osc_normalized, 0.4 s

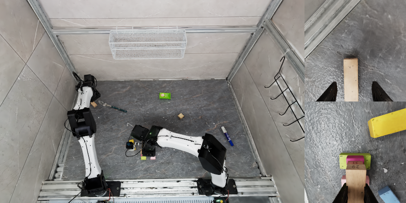R 177 64 68, 0 16 -99, 100 -1 0, 24. L 545 447 45, 27 29 -92, 71 -71 -2, 48. Camera -86 39 964, 55 -1 -83, -2 -100 0

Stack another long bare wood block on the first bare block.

[0.000, -0.004, 0.003, 0.000, 0.000, 0.000, 0.93, 0.000, 0.000, 0.000, 0.000, 0.000, 0.000, -0.06]
